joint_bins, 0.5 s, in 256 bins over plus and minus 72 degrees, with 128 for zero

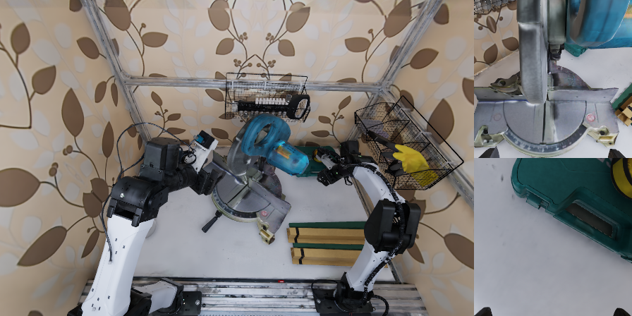R joints -7 109 93 -49 -6 -36, 460 -337 142, 43 7 -90, 48 -86 16, 81. L joints -19 75 112 -71 20 12, 272 152 439, 63 -58 -52, -67 -74 1, 72. Camera -92 96 909, 65 -2 -76, -1 -100 2

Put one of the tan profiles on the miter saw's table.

128 117 116 119 128 105 203 128 128 128 128 128 128 193
